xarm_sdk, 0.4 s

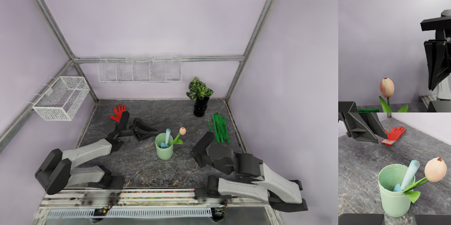R 93 -161 254, 56 69 -47, 78 -63 1, 4. L 187 20 271, 3 -97 23, -100 -4 -3, 22. Camera -180 -79 875, 64 5 -77, 7 -100 -1
right.set_servo_cartesian([92.5, -160.6, 253.9, 179.2, -62.1, 51.8])
right.set_gripper_position(46)
left.set_servo_cartesian([186.8, 20.3, 271.5, -7.9, -76.6, 99.7])
left.set_gripper_position(251)

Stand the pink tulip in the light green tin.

right.set_servo_cartesian([92.5, -160.6, 253.9, 179.3, -62.2, 51.7])
right.set_gripper_position(50)
left.set_servo_cartesian([178.6, 30.9, 266.5, 3.5, -78.4, 88.0])
left.set_gripper_position(252)
